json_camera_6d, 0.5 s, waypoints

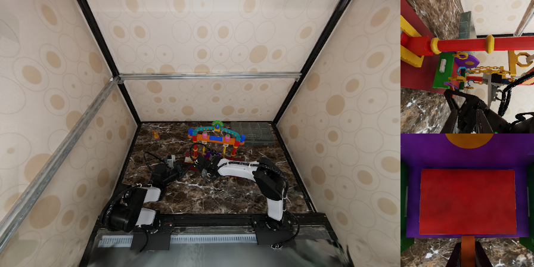R 70 224 906, 8 19 98, 99 13 -10, 12. L -66 187 842, 78 -33 54, 20 -67 -71, 18. Camera 897, 0 -65 -76
{"right": {"position": [0.070, 0.224, 0.906], "rotation": [0.143, -0.974, 0.174, 0.986, 0.126, -0.105], "gripper": 0.012}, "left": {"position": [-0.066, 0.187, 0.842], "rotation": [-0.598, -0.662, 0.452, 0.205, -0.671, -0.713], "gripper": 0.018}}

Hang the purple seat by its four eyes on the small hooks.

{"right": {"position": [0.070, 0.221, 0.911], "rotation": [0.142, -0.973, 0.181, 0.986, 0.124, -0.108], "gripper": 0.000}, "left": {"position": [-0.066, 0.187, 0.842], "rotation": [-0.598, -0.662, 0.452, 0.204, -0.671, -0.712], "gripper": 0.019}}
